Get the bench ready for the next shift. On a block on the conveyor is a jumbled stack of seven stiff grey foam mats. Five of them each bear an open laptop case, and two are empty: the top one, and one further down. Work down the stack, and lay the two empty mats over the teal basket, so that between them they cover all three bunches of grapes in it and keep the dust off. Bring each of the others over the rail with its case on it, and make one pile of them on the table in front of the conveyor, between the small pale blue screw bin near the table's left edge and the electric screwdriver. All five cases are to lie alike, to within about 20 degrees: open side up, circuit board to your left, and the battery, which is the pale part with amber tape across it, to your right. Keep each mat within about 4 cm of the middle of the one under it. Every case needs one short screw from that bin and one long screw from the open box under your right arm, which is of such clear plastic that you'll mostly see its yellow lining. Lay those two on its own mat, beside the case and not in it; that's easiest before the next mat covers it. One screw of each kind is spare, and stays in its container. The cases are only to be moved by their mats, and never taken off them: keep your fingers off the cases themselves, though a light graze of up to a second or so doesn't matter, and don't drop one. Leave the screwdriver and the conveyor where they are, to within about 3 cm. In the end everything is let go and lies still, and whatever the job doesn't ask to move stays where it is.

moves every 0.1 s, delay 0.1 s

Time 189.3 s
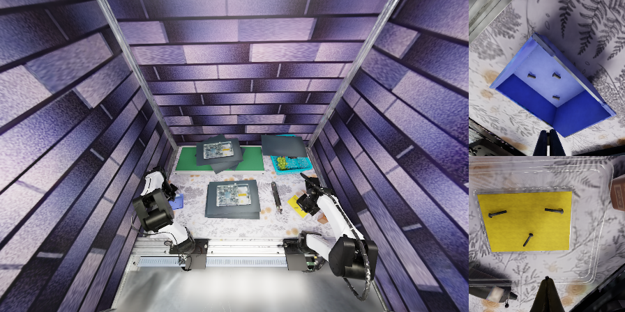C551 R599711317509599507558501419002 L407710332504599486557509582005

R461494504500510499499 L540491513504494496496
R463498503499510499499 L539494512504494496496
R464500504499509498499 L539497512504494496496
R464500505499508498499 L540498511504494496496
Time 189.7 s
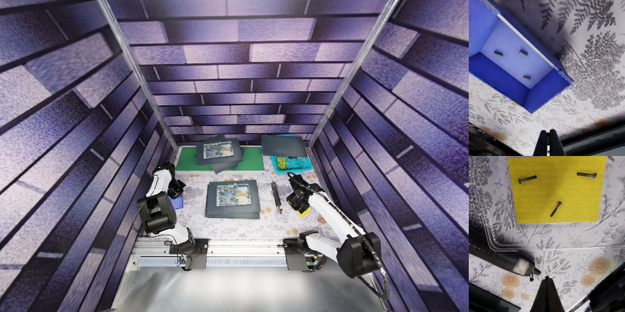C551 R583708320507599508557502418002 L421706337507599492556503583005

R463501505500506498499 L541500512503495496496
R475501504500506498499 L529502508503495497496
R475503504500505498499 L529504509503495497496
R471503506500504498499 L532505511504495497496
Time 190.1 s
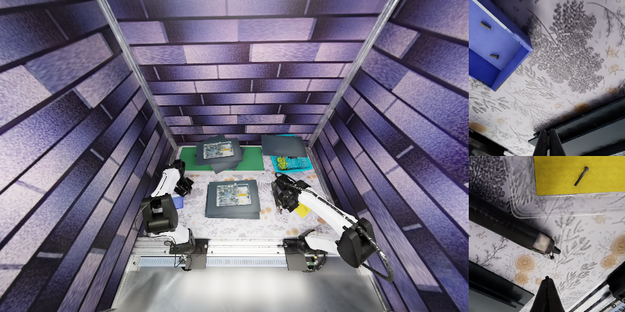C551 R572707320507600507556502417002 L431705340509599494556500583005

R462504508500502498499 L537506512504495496496
R472504507501503498499 L530506509503496496496
R473506507501503498499 L529508509503496496496
R470507506501502498499 L531509509503497497496
